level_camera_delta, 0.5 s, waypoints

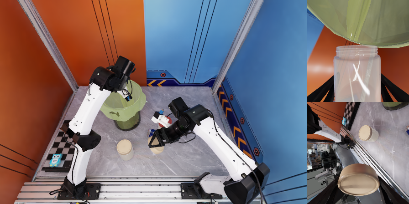R 18 605 264, -69 70 -19, 56 68 46, 83. L -198 492 556, -35 55 76, -78 28 -56, 83. Camera 868, 0 77 64, 100 0 0

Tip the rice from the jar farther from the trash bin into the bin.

R500500500500500500490 L518498452497499468490
